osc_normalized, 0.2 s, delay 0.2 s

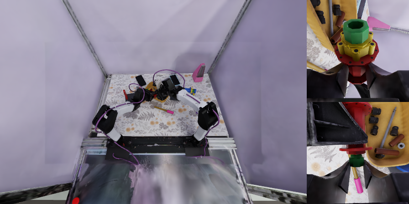R 347 -21 160, 40 56 -72, 81 -59 -1, 27. L 378 23 156, 75 -50 -42, 34 -25 91, 34. Camera -174 11 958, 51 2 -86, 1 -100 -2

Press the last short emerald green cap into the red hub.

[0.014, 0.021, -0.003, 0.000, 0.000, 0.000, 1.00, 0.000, 0.000, 0.000, 0.000, 0.000, 0.000, 1.00]
